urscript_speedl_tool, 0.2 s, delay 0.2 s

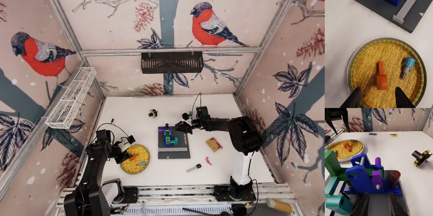R 85 783 483, -95 32 0, 0 2 100, 25. L -205 782 317, 45 83 31, 56 1 -83, 49. Camera 883, -1 77 64, 100 1 0

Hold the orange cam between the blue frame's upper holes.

speedl(in_tool([0.000, -0.018, -0.120, -0.23, -0.14, 0.11]), a=5) # right
rq_move(184) # right
speedl(in_tool([0.002, -0.004, -0.003, 0.01, 0.00, -0.01]), a=5) # left
rq_move(114) # left
